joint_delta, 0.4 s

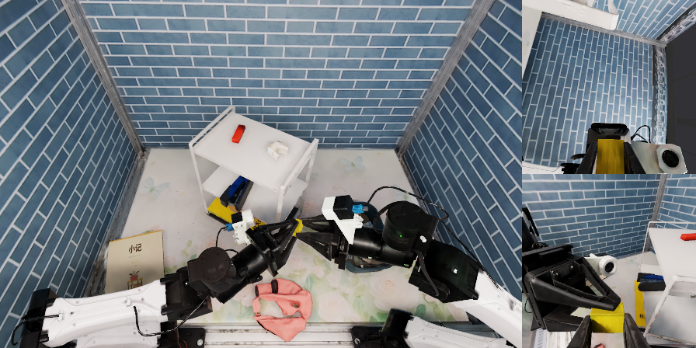R joints 54 49 63 -26 -16 -4, 144 -36 390, 34 92 -20, 94 -35 0, 27. L joints -75 54 44 18 -23 -99, 150 -12 384, 60 -79 12, 9 22 97, 22. Camera -125 63 893, 64 -2 -77, -1 -100 1

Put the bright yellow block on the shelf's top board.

R500500497501500500521 L500499501494500501492
